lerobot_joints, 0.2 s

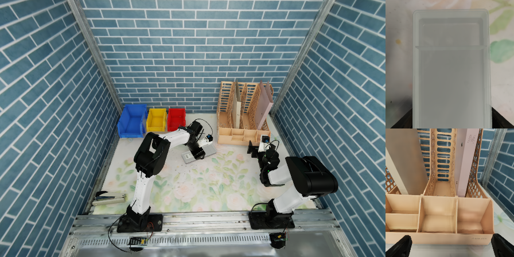R joints 0 91 13 70 9 -4, 370 -325 119, 98 -14 -14, -13 -99 10, 88. L joints -33 121 86 -38 14 30, 362 14 31, 10 -37 -92, -91 -40 6, 69. Camera -165 75 848, 67 -2 -75, -2 -100 1
{"right_j1.pos": 0.4, "right_j2.pos": 90.7, "right_j3.pos": 12.7, "right_j4.pos": 70.2, "right_j5.pos": 9.1, "right_j6.pos": -4.1, "right_grip.pos": 100, "left_j1.pos": -33.4, "left_j2.pos": 120.8, "left_j3.pos": 86.4, "left_j4.pos": -37.7, "left_j5.pos": 14.5, "left_j6.pos": 29.7, "left_grip.pos": 78}

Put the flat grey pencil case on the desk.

{"right_j1.pos": 0.4, "right_j2.pos": 90.7, "right_j3.pos": 12.7, "right_j4.pos": 70.2, "right_j5.pos": 9.1, "right_j6.pos": -4.1, "right_grip.pos": 100, "left_j1.pos": -38.9, "left_j2.pos": 114.4, "left_j3.pos": 78.7, "left_j4.pos": -27.5, "left_j5.pos": 8.1, "left_j6.pos": 15.6, "left_grip.pos": 71}
